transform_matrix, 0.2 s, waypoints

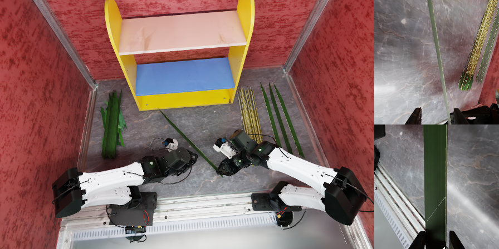R 114 -70 86, -12 59 -80, 56 -62 -55, 21. L 156 48 113, 47 -55 -69, 35 -60 72, 30. Camera -150 47 968, 48 3 -88, 1 -100 -2
right matrix: 0.822 0.556 -0.121 0.114 0.509 -0.624 0.593 -0.070 0.254 -0.550 -0.796 0.086; gripper: 0.021
left matrix: 0.810 0.352 0.470 0.156 0.580 -0.601 -0.549 0.048 0.089 0.718 -0.691 0.113; gripper: 0.030

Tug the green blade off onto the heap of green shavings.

right matrix: 0.789 0.606 -0.104 0.121 0.513 -0.556 0.654 -0.062 0.338 -0.569 -0.750 0.100; gripper: 0.000
left matrix: 0.776 0.333 0.535 0.166 0.624 -0.524 -0.580 0.033 0.087 0.784 -0.614 0.123
